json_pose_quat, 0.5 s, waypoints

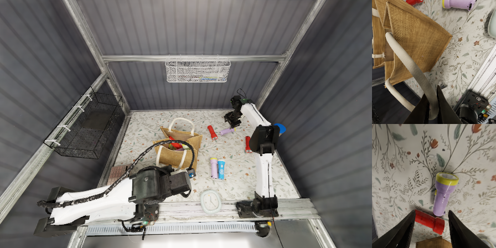R 514 -265 83, 16 9 -98, -88 -44 -18, 57. L 131 129 214, 56 -9 -82, -81 -25 -53, 10. Camera -51 61 796, 63 -1 -78, -2 -100 0
{"right": {"position": [0.514, -0.265, 0.083], "rotation": [0.080, -0.847, 0.524, -0.045], "gripper": 0.057}, "left": {"position": [0.131, 0.129, 0.214], "rotation": [0.147, -0.745, 0.596, -0.261], "gripper": 0.010}}

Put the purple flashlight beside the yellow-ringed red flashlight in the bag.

{"right": {"position": [0.503, -0.270, 0.021], "rotation": [0.060, -0.814, 0.577, -0.037], "gripper": 0.058}, "left": {"position": [0.132, 0.128, 0.216], "rotation": [0.147, -0.745, 0.594, -0.267], "gripper": 0.000}}
